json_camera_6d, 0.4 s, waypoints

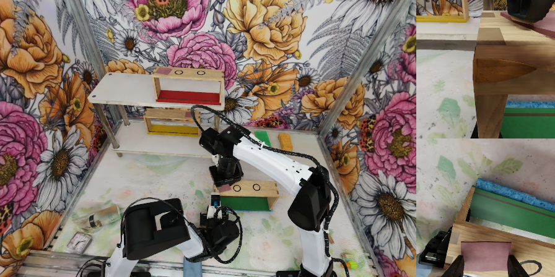R 58 167 732, -1 69 72, 95 -21 22, 43. L 20 244 794, 0 -57 82, 100 4 3, 7. Camera 790, 4 -69 -72
{"right": {"position": [0.058, 0.167, 0.732], "rotation": [-0.306, -0.690, 0.656, 0.952, -0.212, 0.221], "gripper": 0.043}, "left": {"position": [0.020, 0.244, 0.794], "rotation": [0.045, -0.820, -0.570, 0.999, 0.036, 0.027], "gripper": 0.007}}

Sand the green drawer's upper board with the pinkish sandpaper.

{"right": {"position": [0.057, 0.167, 0.731], "rotation": [-0.307, -0.692, 0.654, 0.951, -0.207, 0.228], "gripper": 0.033}, "left": {"position": [0.008, 0.267, 0.809], "rotation": [0.203, -0.834, -0.513, 0.979, 0.168, 0.115], "gripper": 0.000}}
